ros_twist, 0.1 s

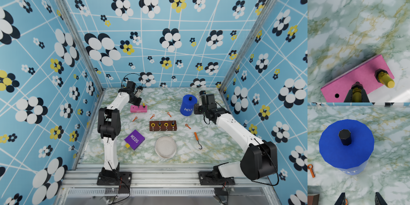R 397 -235 188, 71 1 -70, 1 -100 0, 37. L 514 193 100, 41 -24 -88, -50 -87 0, 11. Camera -116 65 884, 62 0 -78, 0 -100 -1

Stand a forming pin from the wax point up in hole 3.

right_twist: {linear: {x: 0.000, y: 0.000, z: 0.000}, angular: {x: 0.00, y: 0.00, z: 0.00}}
right_gripper: {position: 0.037}
left_twist: {linear: {x: 0.000, y: 0.000, z: 0.000}, angular: {x: 0.00, y: 0.00, z: 0.00}}
left_gripper: {position: 0.000}
